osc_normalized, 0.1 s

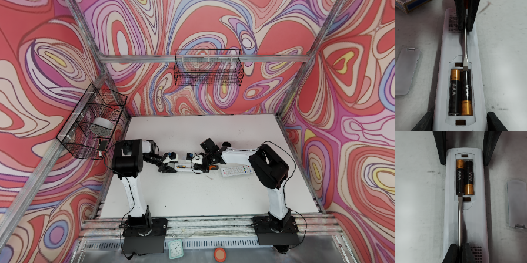R 296 68 34, 5 63 -77, 100 -7 0, 4. L 311 186 16, -8 -80 -59, -100 7 3, 50. Camera -141 57 891, 64 -1 -77, -2 -100 -1

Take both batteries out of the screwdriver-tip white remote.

[-0.001, -0.006, -0.002, 0.017, -0.002, -0.006, 1.00, 0.000, 0.000, 0.000, 0.000, 0.000, 0.000, 0.79]
